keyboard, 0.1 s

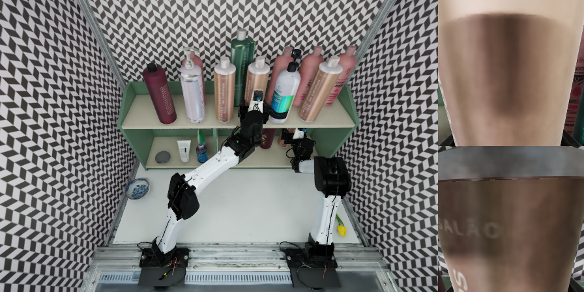R 387 710 703, -7 -12 99, 100 1 8, 73. L 135 450 594, 10 -12 99, 99 0 -10, 73. Camera 899, -1 78 63, 100 1 0

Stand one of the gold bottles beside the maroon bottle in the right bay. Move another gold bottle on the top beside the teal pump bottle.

R> x40 L> s1 x40
